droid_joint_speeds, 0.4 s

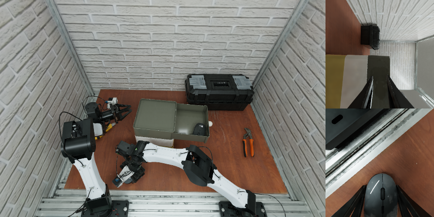R joints 69 145 123 -54 -19 -71, 142 221 19, -23 33 -91, 63 77 11, 60. L joints 14 116 57 57 78 -89, 447 243 185, 42 -91 -1, 3 1 100, 30. Camera -122 59 880, 64 0 -77, 1 -100 1

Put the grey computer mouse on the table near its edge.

[0.01, -0.01, -0.02, 0.01, 0.00, -0.01, 0.19, 0.00, 0.00, 0.00, 0.00, 0.00, 0.00, 0.67]
